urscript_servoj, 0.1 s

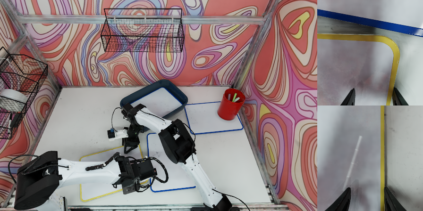R joints 42 144 121 -65 -35 -61, 303 91 21, -35 44 -83, 93 28 -25, 51. L joints -70 99 56 -46 -15 6, 140 51 20, 24 8 -97, -93 -26 -25, 52. Camera -120 -74 868, 63 0 -77, -1 -100 0
servoj([0.7249, 2.5173, 2.1129, -1.1422, -0.6060, -1.0629]) # right
rq_move(123) # right
servoj([-1.2147, 1.7240, 0.9860, -0.8038, -0.2652, 0.1006]) # left
rq_move(119) # left

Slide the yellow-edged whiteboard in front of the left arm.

servoj([0.7509, 2.5266, 2.0723, -1.1528, -0.6490, -0.9481]) # right
rq_move(121) # right
servoj([-1.1258, 1.6802, 0.8936, -0.7272, -0.3519, 0.2356]) # left
